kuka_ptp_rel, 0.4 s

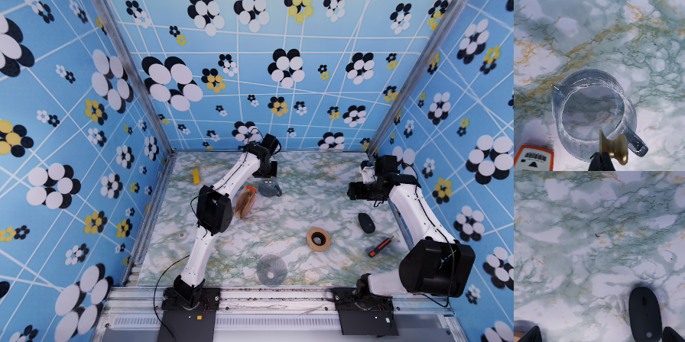R joints -7 83 71 -53 -4 -7, 344 -342 177, 42 0 -91, -1 -100 -1, 80. L joints -31 134 133 -66 1 -24, 465 22 143, 31 -21 -93, -16 -97 16, 2. Camera -113 70 895, 62 0 -78, 0 -100 0

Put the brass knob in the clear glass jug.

R: GRIP(79.8)
L: PTP_REL {A1 -0.36, A2 2.50, A3 -1.82, A4 3.16, A5 -0.05, A6 -0.08}
L: GRIP(0.0)
